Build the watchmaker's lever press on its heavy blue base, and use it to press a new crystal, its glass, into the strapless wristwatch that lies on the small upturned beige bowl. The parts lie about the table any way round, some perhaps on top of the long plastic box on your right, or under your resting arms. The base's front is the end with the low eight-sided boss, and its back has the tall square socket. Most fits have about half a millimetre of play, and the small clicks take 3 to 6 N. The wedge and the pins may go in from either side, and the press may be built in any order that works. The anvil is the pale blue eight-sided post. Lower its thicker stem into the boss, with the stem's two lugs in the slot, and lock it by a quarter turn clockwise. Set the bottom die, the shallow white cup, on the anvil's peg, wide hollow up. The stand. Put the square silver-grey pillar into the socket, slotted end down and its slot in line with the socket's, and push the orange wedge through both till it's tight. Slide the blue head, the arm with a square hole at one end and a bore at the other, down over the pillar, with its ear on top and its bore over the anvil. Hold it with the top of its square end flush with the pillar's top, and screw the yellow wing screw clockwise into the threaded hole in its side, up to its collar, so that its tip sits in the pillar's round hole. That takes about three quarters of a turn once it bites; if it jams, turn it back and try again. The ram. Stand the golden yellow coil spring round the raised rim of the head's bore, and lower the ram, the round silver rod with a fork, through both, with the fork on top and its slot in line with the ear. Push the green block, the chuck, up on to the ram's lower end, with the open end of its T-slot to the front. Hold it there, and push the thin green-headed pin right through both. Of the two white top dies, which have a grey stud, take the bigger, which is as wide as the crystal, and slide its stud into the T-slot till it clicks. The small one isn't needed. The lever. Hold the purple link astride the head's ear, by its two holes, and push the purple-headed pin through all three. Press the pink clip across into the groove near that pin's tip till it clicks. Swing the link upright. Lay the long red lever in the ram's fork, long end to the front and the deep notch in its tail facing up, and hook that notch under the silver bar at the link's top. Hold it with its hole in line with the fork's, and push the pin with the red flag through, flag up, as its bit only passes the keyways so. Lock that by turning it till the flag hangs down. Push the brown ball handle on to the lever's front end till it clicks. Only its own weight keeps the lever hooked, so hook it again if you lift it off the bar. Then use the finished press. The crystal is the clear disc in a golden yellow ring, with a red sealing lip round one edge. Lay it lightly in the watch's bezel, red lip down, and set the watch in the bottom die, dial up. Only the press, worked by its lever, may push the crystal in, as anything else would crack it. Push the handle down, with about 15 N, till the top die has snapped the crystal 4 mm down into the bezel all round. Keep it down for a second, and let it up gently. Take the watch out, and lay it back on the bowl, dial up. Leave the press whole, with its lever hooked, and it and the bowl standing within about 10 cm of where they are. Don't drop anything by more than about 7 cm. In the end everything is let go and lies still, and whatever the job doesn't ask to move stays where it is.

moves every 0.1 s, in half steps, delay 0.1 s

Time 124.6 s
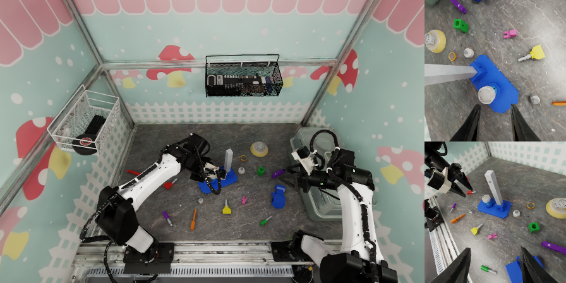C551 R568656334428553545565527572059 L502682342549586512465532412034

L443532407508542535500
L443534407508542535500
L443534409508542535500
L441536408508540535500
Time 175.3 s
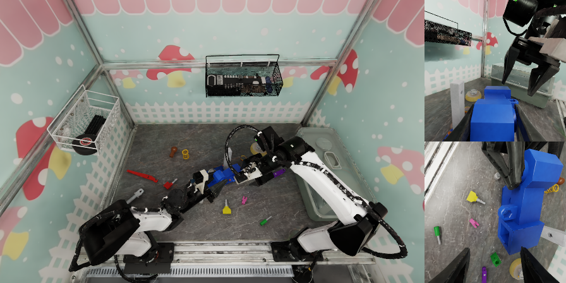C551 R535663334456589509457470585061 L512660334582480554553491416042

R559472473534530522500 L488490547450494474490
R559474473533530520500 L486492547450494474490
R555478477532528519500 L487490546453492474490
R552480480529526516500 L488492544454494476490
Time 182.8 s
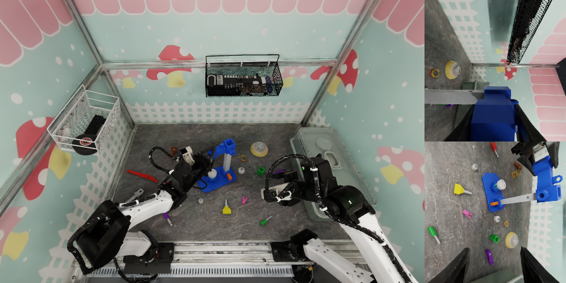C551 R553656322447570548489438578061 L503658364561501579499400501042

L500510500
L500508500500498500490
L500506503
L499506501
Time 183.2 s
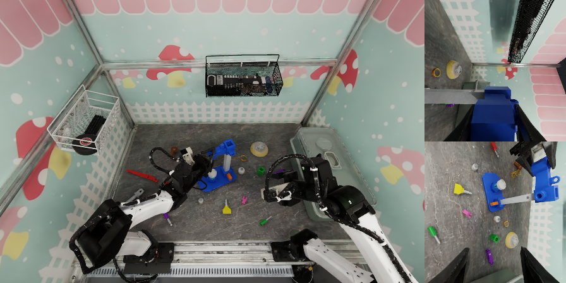C551 R553656322447570548489438578061 L503659364562501579499400502042

L499508501
L500510500
L499512501
L499514501
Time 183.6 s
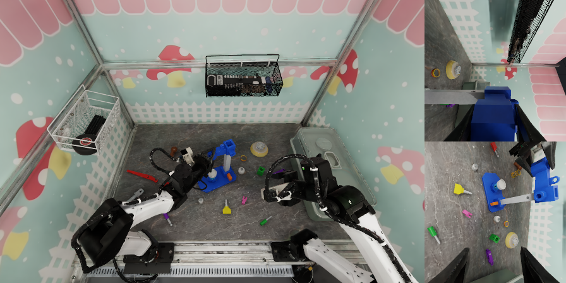C551 R553656322447570548489438578061 L503660364562500579499400501042

L499512501
L499506501
hold
hold
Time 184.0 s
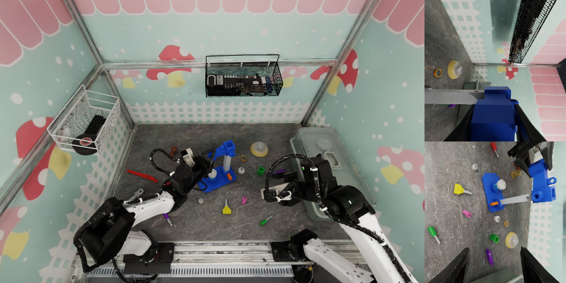C551 R553656322447570548489438578061 L503661364562500579499400501042

hold
L499504501
L500506500
L500508500
L500508500
L500508500
L500506500
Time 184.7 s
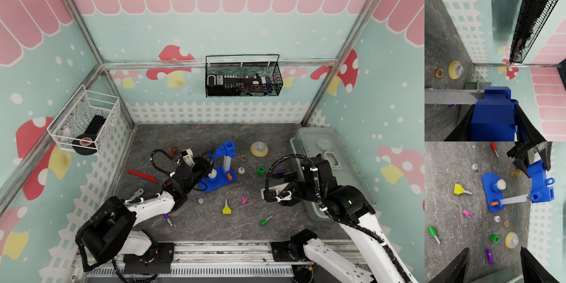C551 R553656322447570548489438578061 L503662364561501579499400501042

L500506500499500501490
L499508501
L500506500
L500506500
L501504499
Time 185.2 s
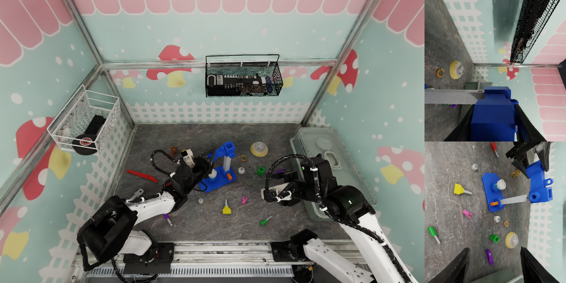C551 R553656322447570548489438578061 L503663364561501579500400502042

hold
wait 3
L500502500499500501514
L500500500
L500502500500500500500
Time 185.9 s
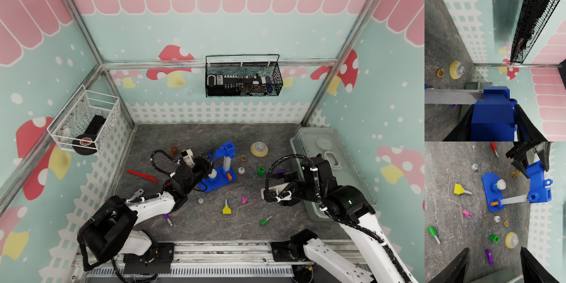C551 R553656322447570548489438578061 L503663364561501579499400501049

L500506500500500500491
L500512500500500500491
L500516500501500499494
L500516500
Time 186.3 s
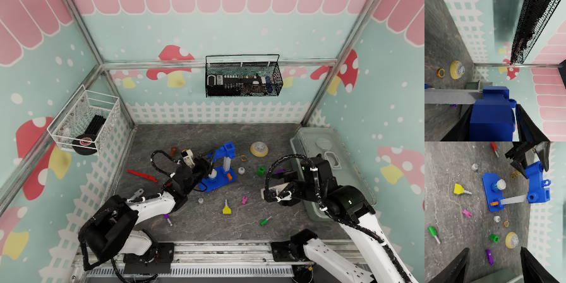C551 R553656322447570548489438578061 L503664364561501579499400501047

L500522500
L500522500
L500522500497500503500
L500524500
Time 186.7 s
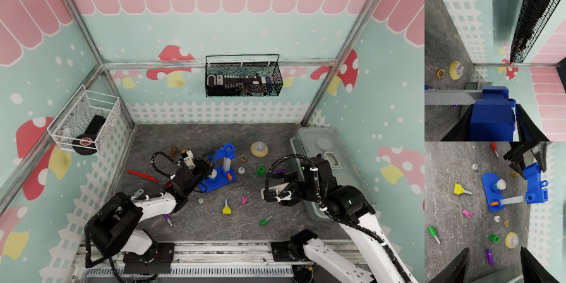C551 R553656322447570548489438578061 L503665364561499579498400500047

L500526500
L500528500
L500528500496500504500
L500524500
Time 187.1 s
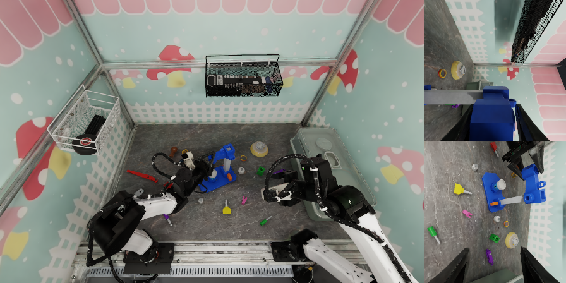C551 R553656322447570548489438578061 L503667364561499579498400500047

L500520500
L500518500
L500514500
L500514500
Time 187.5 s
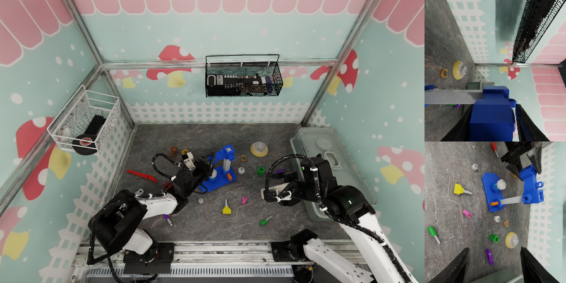C551 R553656322447570548489438578061 L503668364561500579499400500047

L500514500
L500512500
L500510500
L500504500
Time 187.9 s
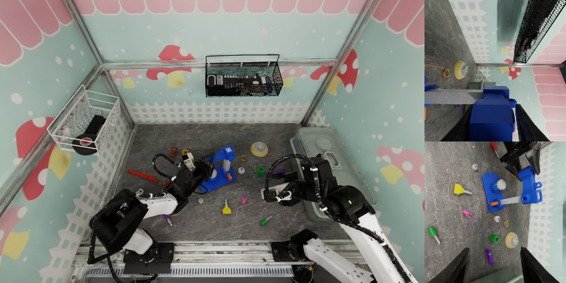C551 R553656322447570548489438578061 L503670364561500579499400501047

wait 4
L500506500
L500506500
L500508500
L500504500
hold
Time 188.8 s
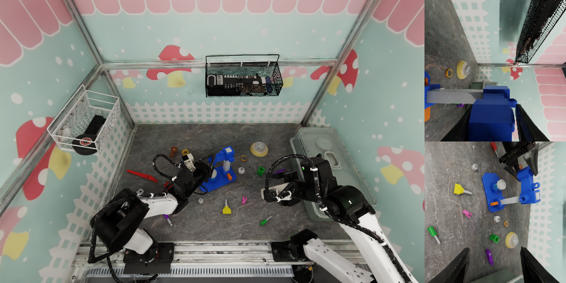C551 R553656322447570548489438578061 L503671364561502579500400502047

L500494500
L500492500
L500492500
L500492500
L500492500
L500494500
L500492500
L500494500
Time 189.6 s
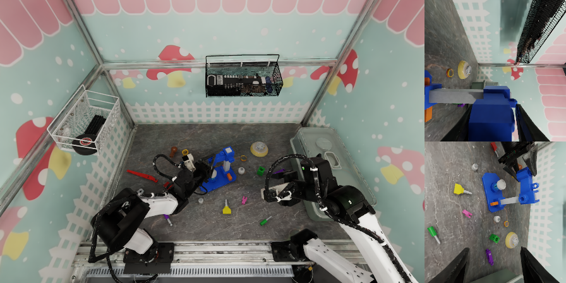C551 R553656322447570548489438578061 L503672364561502579501400502047

L500494500
L500494500
L500494500
L500494500
L500494500
L500494500
L500494500
L500494500
L500494500
L500494500
L500494500
L500494500501500499485
L500496500501500499485
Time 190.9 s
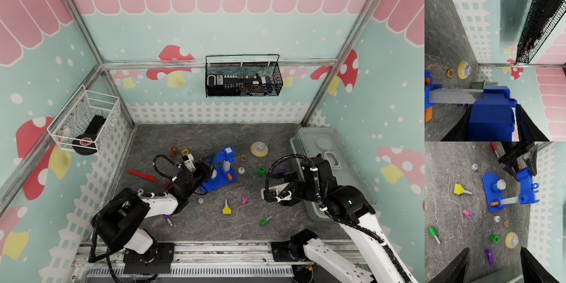C551 R553656322447570548489438578061 L503672364561503579501400503044

L500490500503500497490
L501492501503500497490
L501492501503500497490
L501492501
L500492500
hold
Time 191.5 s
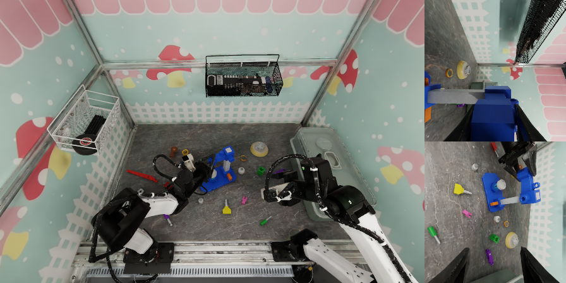C551 R553656322447570548489438578061 L503671364561501579500400501042

L500504500
L501504501
L501504501
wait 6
L500492500501500499490
L500482500504500496490
L500474500507500493490
L499466499508500491490
L499458499511500488490
L499452499512500487490
L499446499514500486490
L499440499515500484490
L499440499515500484490
L499440499515500484490
L499440499515500484490
L499440499515500484490
L499442499515500484490
L499442499514500486490
L499444499514500486490
L499444499514500486490
L499446499514500486490
L499446499514500486490
L500448500514500486490
L500448500512500487490
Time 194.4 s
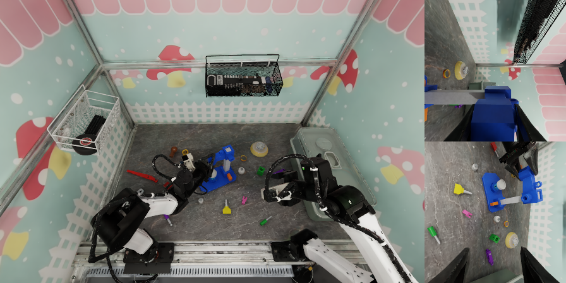C551 R553656322447570548489438578061 L503670364561500579499400500042

L500450500512500487490
L499452499515500487490
L499456499515500487490
L499456499515500487490
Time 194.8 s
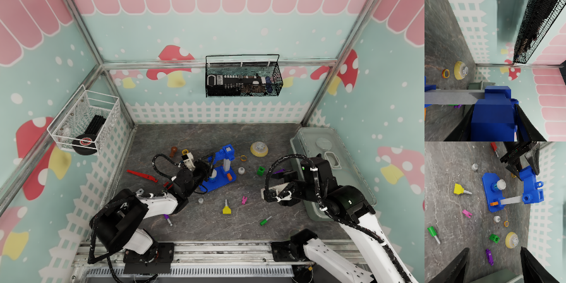C551 R553656322447570548489438578061 L503669364561500579499400501042

L500456497515500487490
L500456497515500487490
L499456499515500487490
L497456497515500487490
L497456497515500487490
L499456499515500487490
L499456499515500487490
L497456497515500487490
L500500500500500500490
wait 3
L498500496
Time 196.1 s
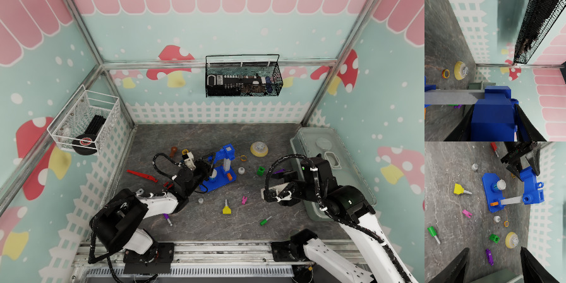C551 R553656322447570548489438578061 L504669365561501579499400502042

L498498496
L497498497501500499514
L497498497501500499505
L497506497
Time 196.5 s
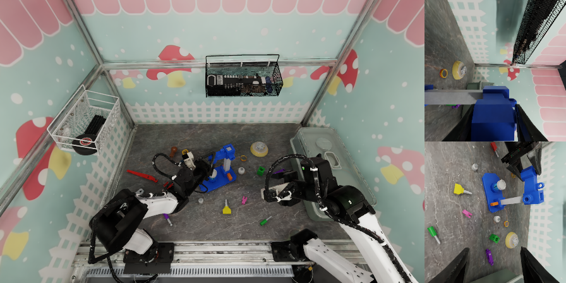C551 R553656322447570548489438578061 L504668365561499579497400502048

L498514496502500507494
L497512497503500508500
L497512497503500508500
L497514497500500508500
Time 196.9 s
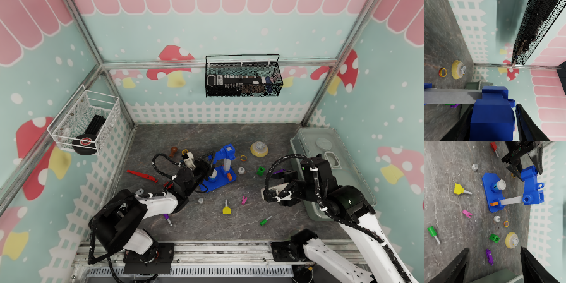C551 R553656322447570548489438578061 L504668365561500579496400503048

L498514496500500508500
L497514497500500508500
L497514497500500508500
L497514497500500508500
L498514496500500508500
L497514497499500507500
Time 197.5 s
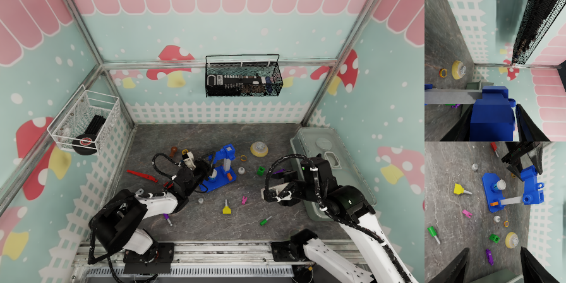C551 R553656322447570548489438578061 L504668364561500579497400502047

L497514497
L497514497
L497514497
L496514499
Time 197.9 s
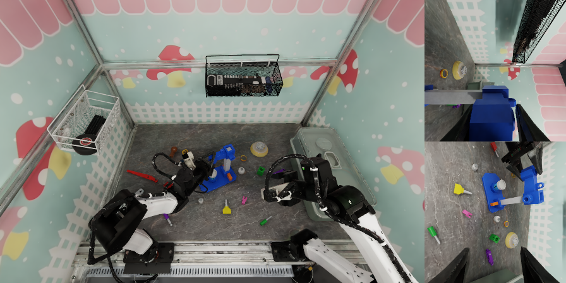C551 R553656322447570548489438578061 L504668364561500579499400501047

L496514499
L499512499
L500512500
L500512500
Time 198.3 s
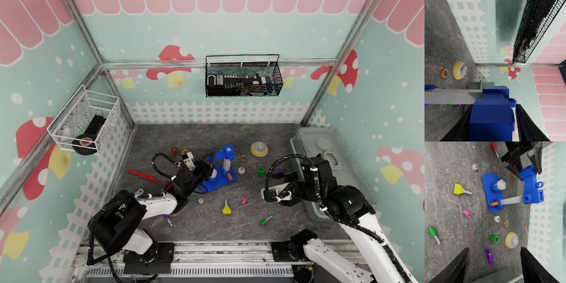C551 R553656322447570548489438578061 L503668364561500579499400501047

L499512501
L500510500
L500510500
L500510500
L499510501
L499510501
L499510501
L499508501
L499508501
L500510500
L500508500
L500508500
L500508500
L500508500500500500500
L499508499
L499508499
L500510500
L500510500
L501510499
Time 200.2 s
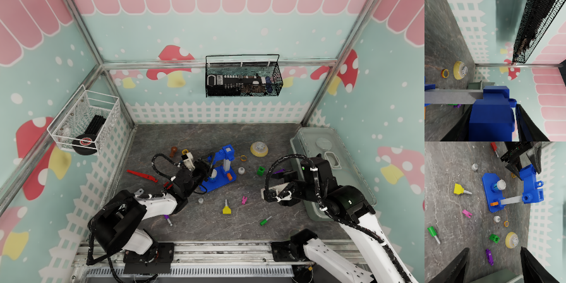C551 R553656322447570548489438578061 L503669364561500579499400500047

L503510500
L503510500
L503510500
L503510500
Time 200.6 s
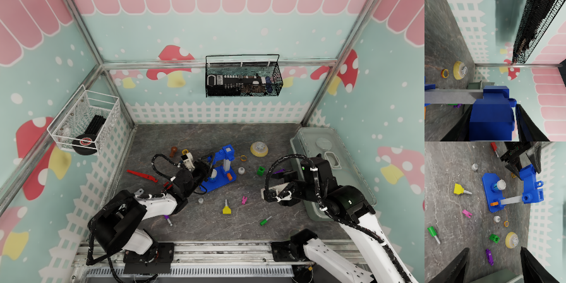C551 R553656322447570548489438578061 L503669363561500579499400500047

L503510500
L501510501
L503510500
L503510500
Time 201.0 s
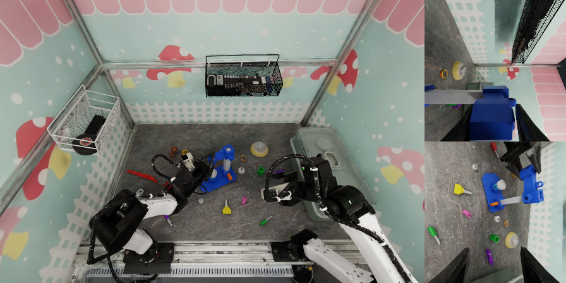C551 R553656322447570548489438578061 L503669364561498579498400499047

L503510500
L500510500
L500508500
L501508499
L501508499499502501500
L501508499
L499508499500500500500
L500504497
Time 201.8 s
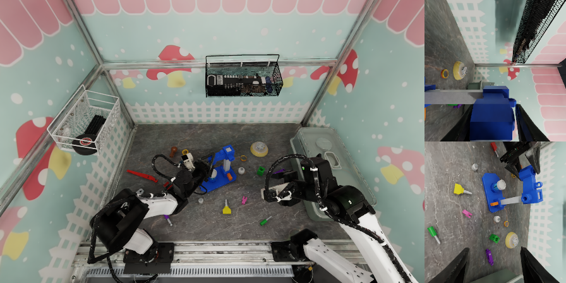C551 R553656322447570548489438578061 L503670364561499579499400500047

L499502499
L497498500
L499496501
L500494500
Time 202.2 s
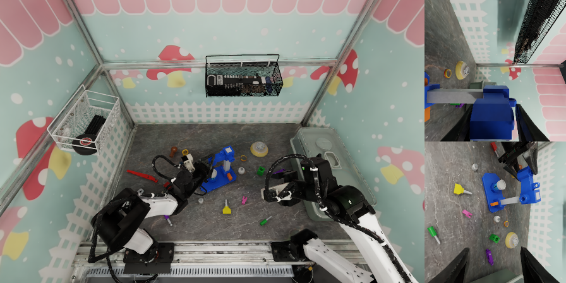C551 R553656322447570548489438578061 L503671363561500579499400501047

L500494500
L500492500
L500492500
L500492500
L500492500
L500492500
L500492500
L500492500
L500494500
L500494500
L500494500
L500494500
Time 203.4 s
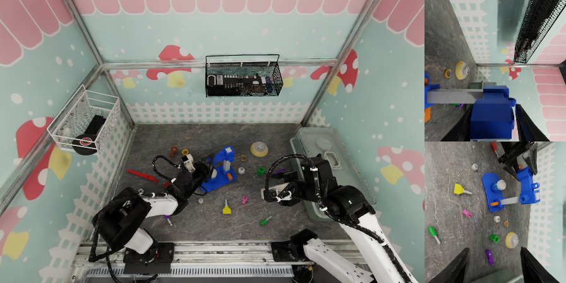C551 R553656322447570548489438578061 L503671363561500579499400500047

L500494500
L500494500
L500494500
L500494500
L500494500
L499494499
L500494500503500497485
L500494500503500497485
L500490500503500497490
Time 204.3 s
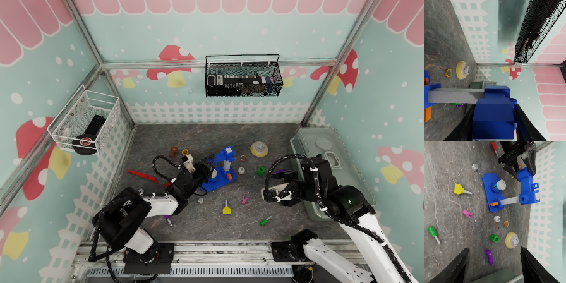C551 R553656322447570548489438578061 L503672363561500579499400500043

L500492500501500499490
L499500501500500500490
L500500500
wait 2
L499490499503500497490
L496480496507500493490
L497472494508500491490
L497466494510500490490
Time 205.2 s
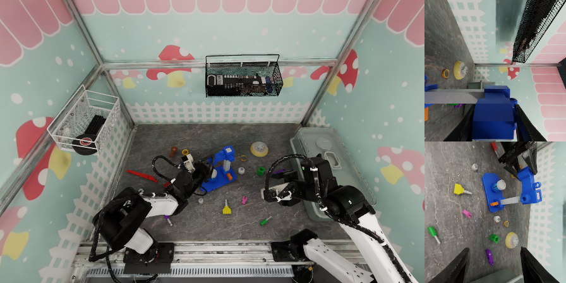C551 R553656322447570548489438578061 L503671363561498579498400499043

L498460496511500488490
L496454496512500487490
L496448496514500486490
L494442497515500484490
L496442496515500484490
L496442496517500485490
L497442494517500485490
L497442494515500484490
L497442494515500484490
L496444496515500484490
L494444497517500485490
L496444496515500487490
L498446496514500486490
L498446496515500487490
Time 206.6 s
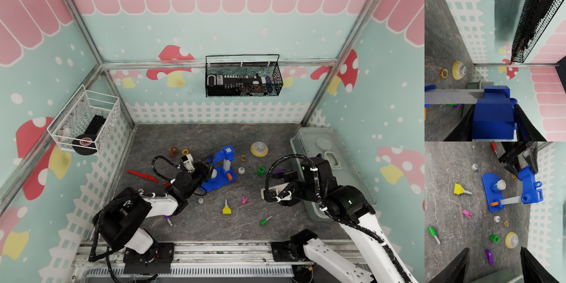C551 R553656322447570548489438578061 L503670363561497579497400498042

L497448497515500487490
L496450499514500486490
L497452497512500487490
L499454499514500488490
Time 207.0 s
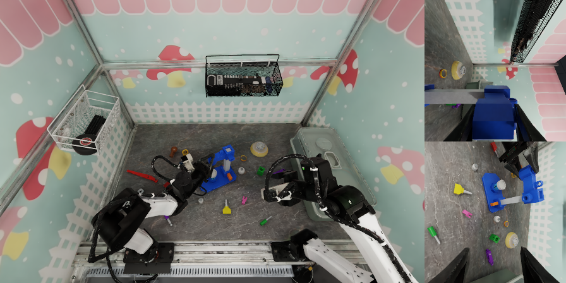C551 R553656322447570548489438578061 L503669363561496579497400498042

L499454499514500488490
L499456499514500488490
L499456499514500488490
L499458499514500488490
L499458499514500488490
L499458499514500488490
L499458499514500488490
L499458499514500488490
L499458499514500488490
L500458497514500488490
L500458497514500488490
L499458499514500488490
L497458500514500488490
L500500500500500500490
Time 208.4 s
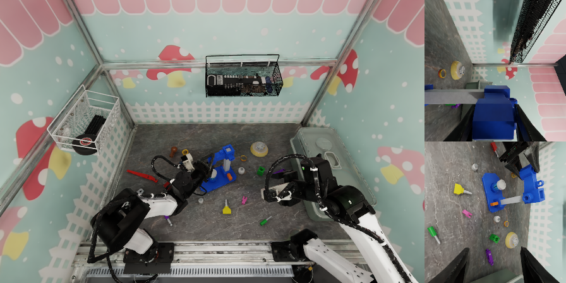C551 R553656322447570548489438578061 L503669363561496579496400498042

L500500500
hold
hold
hold
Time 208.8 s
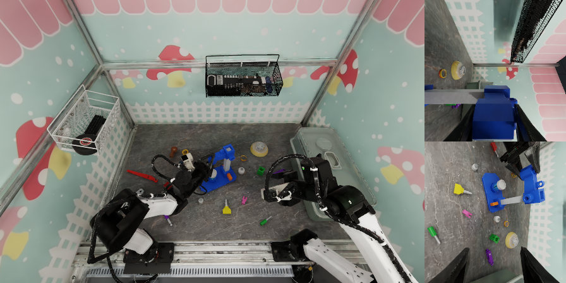C551 R553656322447570548489438578061 L503669363561497579497400499042

hold
L498500496501500499514
L497500497501500499505
L499506499
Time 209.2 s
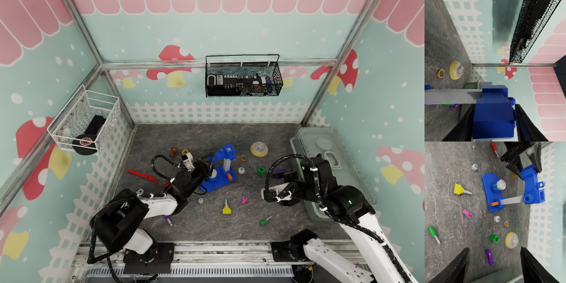C551 R553656322447570548489438578061 L503667363561495579495400498049

L497516497497500506494
L497516497499500507500
L497518497496500507500
L497518497496500507500
L496518499496500507500
L496518499496500507500
L496518499496500507500
L496518499496498507500
L496518499496498507500
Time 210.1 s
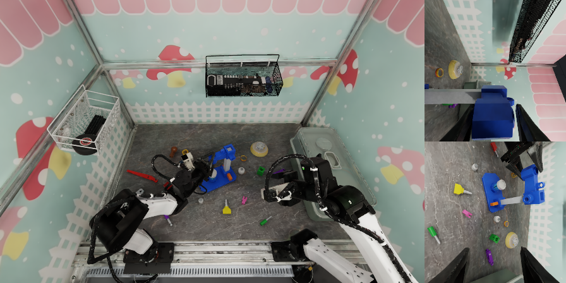C551 R553656322447570548489438578061 L503667363562496579495400499048

L496518499496498507500
L497518500496500507500
L497518500497500506500
L497516500497500506500
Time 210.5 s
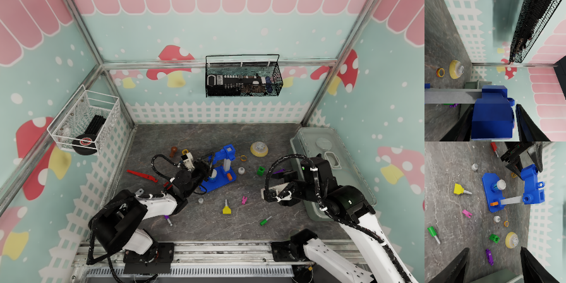C551 R553656322447570548489438578061 L503667363562497579496400499048

L499516499
L497516500
L497516500
L499516499
